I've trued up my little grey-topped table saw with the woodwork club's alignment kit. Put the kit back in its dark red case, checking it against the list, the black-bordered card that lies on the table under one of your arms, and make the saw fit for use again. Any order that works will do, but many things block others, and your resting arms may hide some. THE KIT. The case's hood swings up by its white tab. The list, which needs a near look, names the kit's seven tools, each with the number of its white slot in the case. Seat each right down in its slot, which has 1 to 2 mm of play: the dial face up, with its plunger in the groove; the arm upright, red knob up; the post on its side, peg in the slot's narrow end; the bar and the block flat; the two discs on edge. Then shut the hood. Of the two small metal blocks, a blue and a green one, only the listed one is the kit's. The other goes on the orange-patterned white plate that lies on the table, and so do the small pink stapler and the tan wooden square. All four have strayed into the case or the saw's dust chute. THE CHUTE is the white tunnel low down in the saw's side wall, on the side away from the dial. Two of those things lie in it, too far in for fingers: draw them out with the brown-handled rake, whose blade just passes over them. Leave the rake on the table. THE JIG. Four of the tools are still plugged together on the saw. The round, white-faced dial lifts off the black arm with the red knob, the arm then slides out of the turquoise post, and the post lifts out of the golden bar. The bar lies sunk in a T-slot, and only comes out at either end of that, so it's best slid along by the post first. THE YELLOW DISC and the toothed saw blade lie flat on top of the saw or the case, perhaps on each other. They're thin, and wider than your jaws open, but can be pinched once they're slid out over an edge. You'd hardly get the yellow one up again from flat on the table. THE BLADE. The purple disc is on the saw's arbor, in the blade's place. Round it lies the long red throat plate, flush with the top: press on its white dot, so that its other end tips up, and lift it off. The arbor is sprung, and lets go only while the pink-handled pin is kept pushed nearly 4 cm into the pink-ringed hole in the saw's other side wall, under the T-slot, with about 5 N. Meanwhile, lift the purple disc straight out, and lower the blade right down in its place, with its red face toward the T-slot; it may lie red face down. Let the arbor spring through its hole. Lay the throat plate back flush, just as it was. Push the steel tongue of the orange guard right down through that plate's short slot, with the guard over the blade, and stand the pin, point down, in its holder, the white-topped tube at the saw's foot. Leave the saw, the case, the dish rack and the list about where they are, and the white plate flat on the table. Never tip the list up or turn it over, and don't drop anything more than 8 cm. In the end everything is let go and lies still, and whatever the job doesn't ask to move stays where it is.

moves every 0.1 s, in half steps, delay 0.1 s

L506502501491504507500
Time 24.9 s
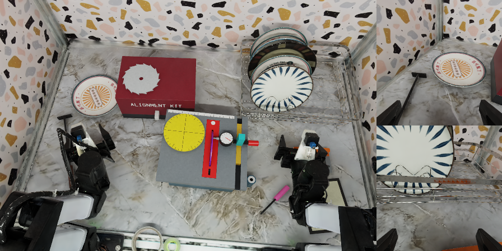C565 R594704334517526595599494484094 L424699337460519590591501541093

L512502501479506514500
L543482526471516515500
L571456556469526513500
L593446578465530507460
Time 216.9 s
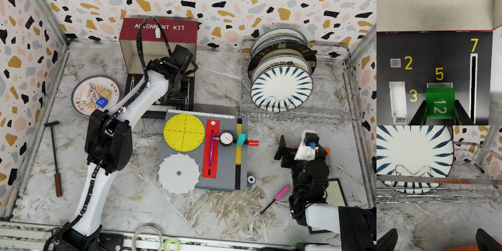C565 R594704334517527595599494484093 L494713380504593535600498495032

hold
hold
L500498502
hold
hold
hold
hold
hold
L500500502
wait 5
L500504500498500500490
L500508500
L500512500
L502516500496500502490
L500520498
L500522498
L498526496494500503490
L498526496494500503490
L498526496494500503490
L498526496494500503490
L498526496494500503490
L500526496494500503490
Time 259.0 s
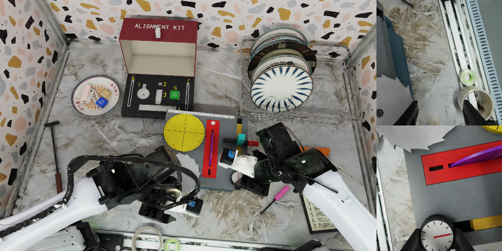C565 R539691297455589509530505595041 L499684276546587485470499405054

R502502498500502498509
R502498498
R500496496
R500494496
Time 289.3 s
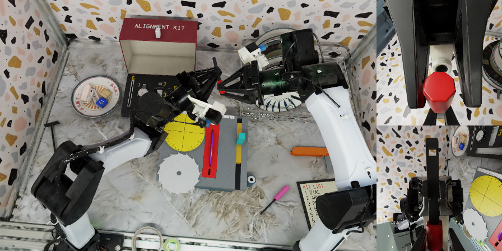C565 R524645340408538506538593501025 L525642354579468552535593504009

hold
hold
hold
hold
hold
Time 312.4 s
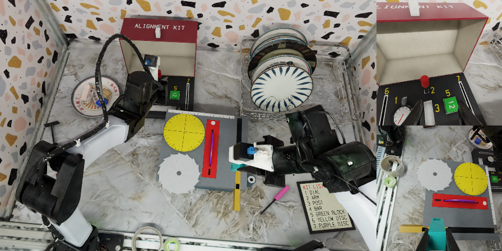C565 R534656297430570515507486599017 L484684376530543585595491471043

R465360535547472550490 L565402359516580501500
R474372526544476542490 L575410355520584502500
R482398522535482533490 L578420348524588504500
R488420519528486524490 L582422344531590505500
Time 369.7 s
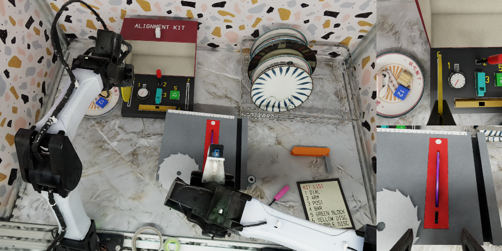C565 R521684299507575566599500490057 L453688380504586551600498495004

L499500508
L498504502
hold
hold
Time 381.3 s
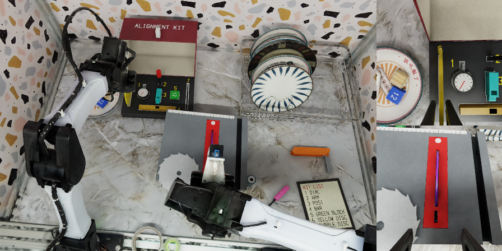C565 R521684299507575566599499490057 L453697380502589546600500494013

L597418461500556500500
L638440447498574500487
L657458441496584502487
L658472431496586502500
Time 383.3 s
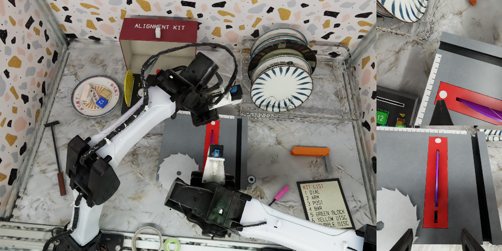C565 R521684299507575566599499490057 L526683343550586513520503402000

L506534495490504503500
L506530495492504503500
L503518494494502501500
L502504496
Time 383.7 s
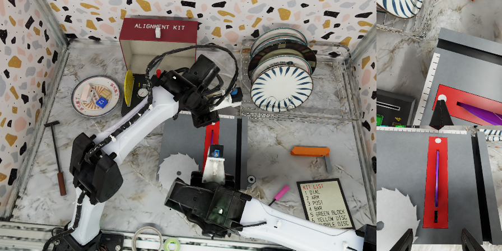C565 R521684299507575566599499490057 L527687342549587510519500402000

hold
L500496498
hold
hold
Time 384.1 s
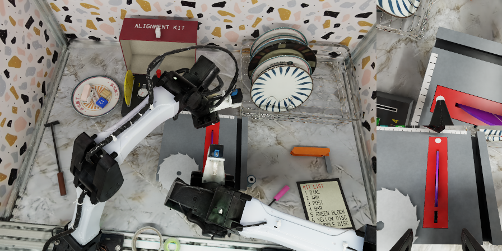C565 R521684299507575566599499490057 L527688342549587508518499402000

L502504504502500498500
L505510508506500497500
L505518506
L503518506504500498500
L503508506
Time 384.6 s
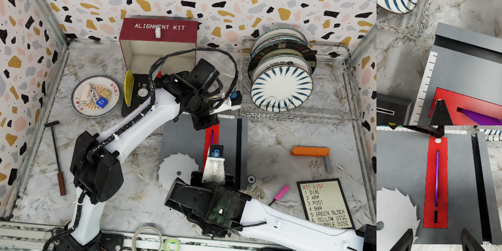C565 R521684299507575566599499490057 L527691342549587508518498402000

L503500506
L502500504
L500502502
L498502500502500500500
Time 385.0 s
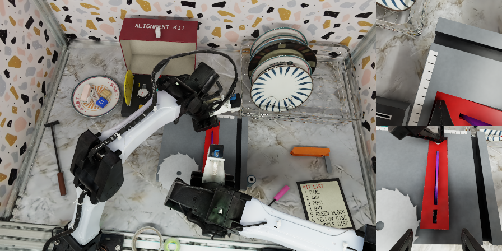C565 R521684299507575566599499490057 L527694342549587508518499402000

L494506497
L491506495
L491504495
L491506495
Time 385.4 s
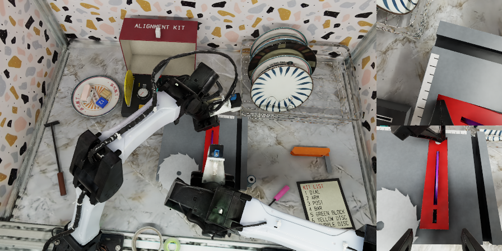C565 R521684299507575566599499490057 L528694343551586509518500402000

L489506493
L489504493
L489504493
L491504493
L491504493499500506500
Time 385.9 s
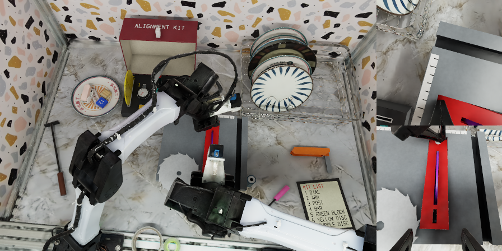C565 R521684299507575566599499490057 L528694343551585509518500402000

L489504493497500506500
L489506495497500506500
L489504495497498506500
L491504495496498504500
L491504495
L492502497
L494502497
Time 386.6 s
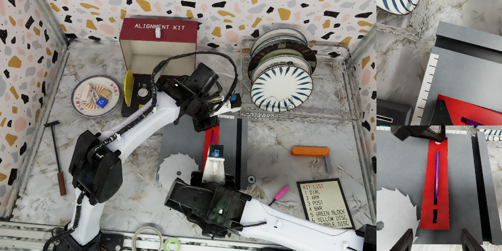C565 R521684299507575566599499490057 L528694343551586509517500402000

L496504498
hold
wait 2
R493506511500498502500
R488512523498496504500
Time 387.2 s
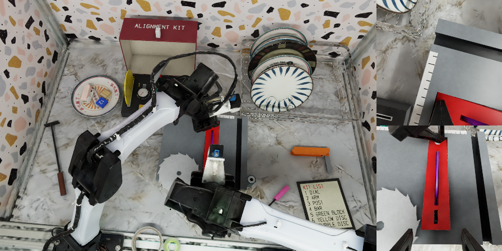C565 R521684299507575566599499490057 L527694342550586509517500402000

R491520529
R497526528498500502500
R504528524
R508528519498502498500
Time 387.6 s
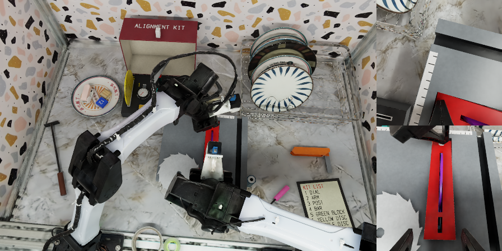C565 R520687302506575566600500491057 L527694342550586509517500402000

R507520513
R503512510
R501506506
R501506506
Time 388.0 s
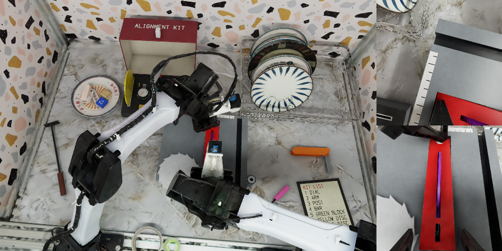C565 R521689303507575566600499491057 L527694342550586509518500402000

R501506506
R501506506
R502506504
R502504502
hold
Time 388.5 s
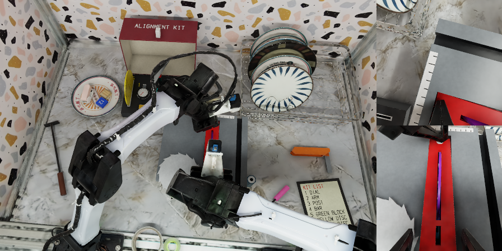C565 R521689304507576565600499491057 L527694342550586509518500402000

hold
R500500500500500500460
R500500500500500500460
R500500500500500500460
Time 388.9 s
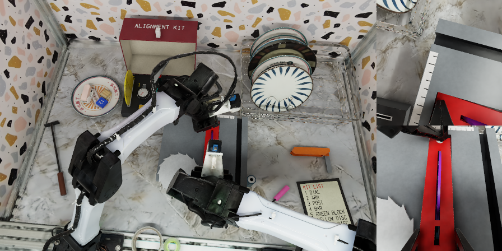C565 R521690304507576565600499491040 L527694342550586509518500402000

R500500500500500500461
R500500500500500500461
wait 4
L493488493496504504500
L489476485495506507500
L470464497494508505526
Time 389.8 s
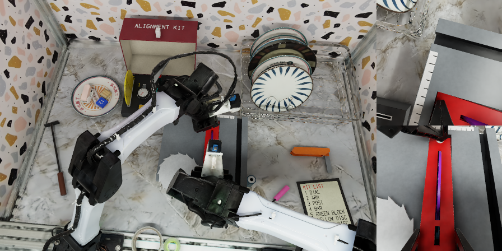C565 R521690304507576565600499491040 L526694342549587508518499402000

L457456516498510500526
L450448547505508493518
L442446564509504489500
R498496504508502501490 L466442569514502483500
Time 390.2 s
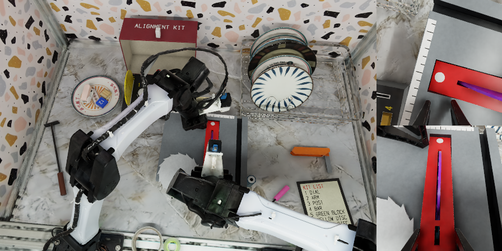C565 R521690304507576565600499491040 L516692341541591502518493402025

R499492506516504503490 L492440565518502478500
R498494504518504500490 L520444548520506478500
R500492502520504500490 L533450535518508478500
R504486500520504498490 L537454529518510478500
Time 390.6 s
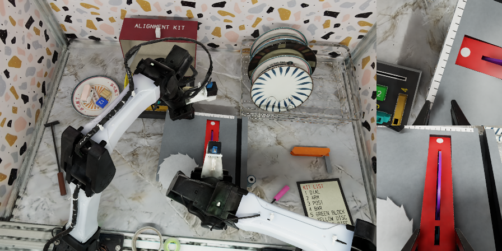C565 R521691304507574567600499491040 L508690347540591503522494403025

R508478499520504496490 L537454529518508478500
R508462499520502496490 L539454531518508478500
R508446501520502496490 L539454531518508476500
R514442501518500498490 L535458529516506478500
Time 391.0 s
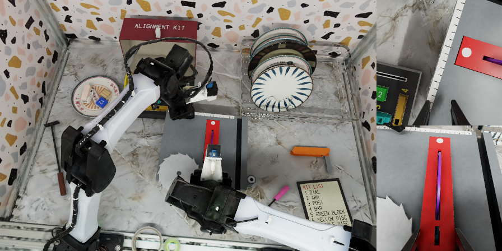C565 R521691303508571570600497491040 L509689348542591504520495402025

R520438500516500503490 L526470522513504485500
R536440501516500505490 L518480518509502489500
R556448499514500505490 L509488513507502493500
R568466498514502501490 L505496508
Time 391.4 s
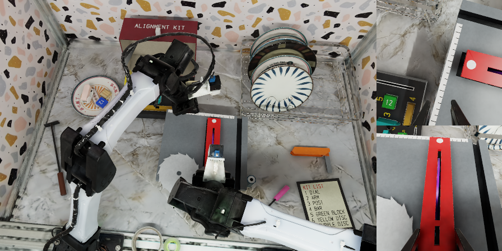C565 R522687303505569572600501493040 L513685350549587507518498402025

R574478499512504497490 L498502504
R571496504509510491490 L496504500
R545504506510508495490 L496504500
R519512506510504497490 L496504498
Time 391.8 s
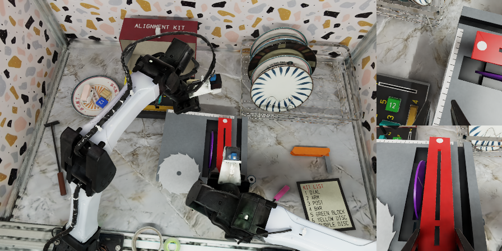C565 R531687302505568573600502492040 L513684351550586509517500401025

R511514507510504501490 L496506498
R505504510512504503490 L496504498
R503496510512504503490 L496504498
R503494510510504503490 L496504496
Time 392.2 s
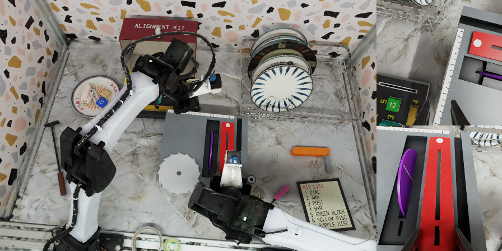C565 R533692301507568573600499492040 L513684351550586509517500401025

R503498508508502501490 L498504496
R505502506508502499490 L498504496
R506504503506502499490 L498502498
R506504501
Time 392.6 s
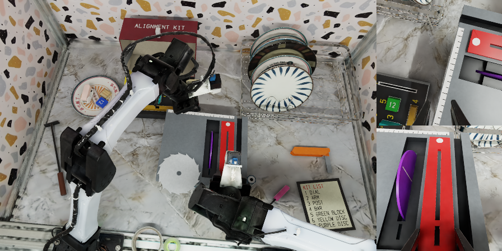C565 R533692302507566575600500491040 L513684351550586508517500401025

R506504499
R506504499
R506504497
R506504497
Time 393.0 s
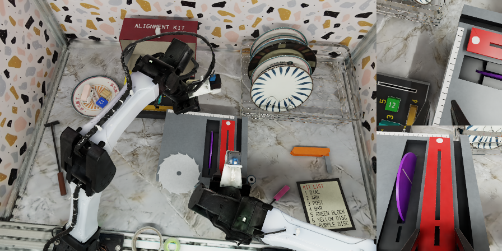C565 R533692302507565576600500491040 L513684351550586508517500401025

R506504497
R506504495
R506504495
R506504495
R506504495
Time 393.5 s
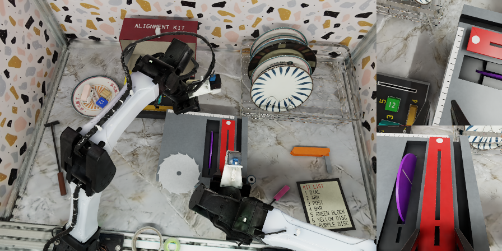C565 R533692303507564576600501491040 L513684351550586508517500401025

R506504495
R506504497
R506504497
R506504497
R506504495498500496514
R506504497498500496510
R504504498498500498509
hold
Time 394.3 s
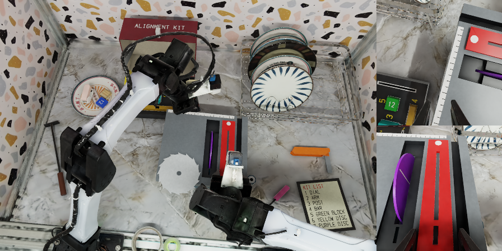C565 R534692302507564576600500490050 L513685351550586508517499401025

hold
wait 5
R510488483493500493500
R523476470491502487500
R528460459481498488500
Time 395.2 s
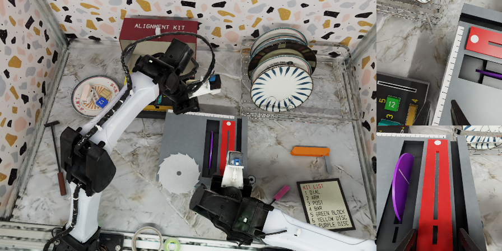C565 R535692302509565576599499490050 L513685351549587508517499402025

R528446457475496492500
R554442475456504506500
R574438499446514521500
R596456519439530532486
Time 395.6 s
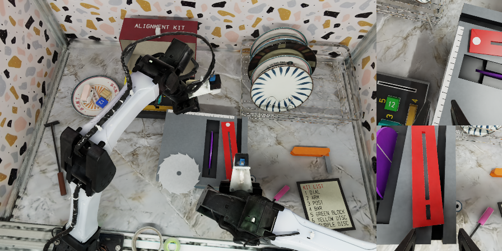C565 R543689295514578560599489490050 L513685351549587508517499402025

R596476521437532538486
R582510519438532542492
R570526524442534547500
R563548528446536551500
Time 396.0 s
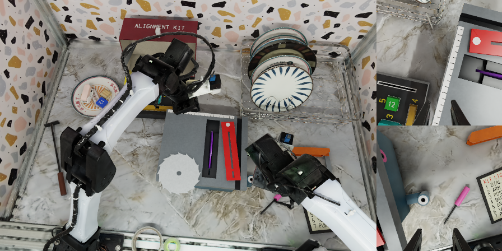C565 R565690297513597523593496464036 L513685351549587508517499402025

R559558535453540553500
R553566533464538547500
R549574528472536543500
R540578518479530534500
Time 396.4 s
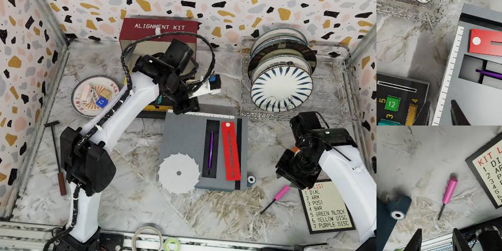C565 R578702298491599488579500439036 L513685351549587508517499402025

R535580515484528528500
R523564512491518515500
R517548508496510504500
R510524517
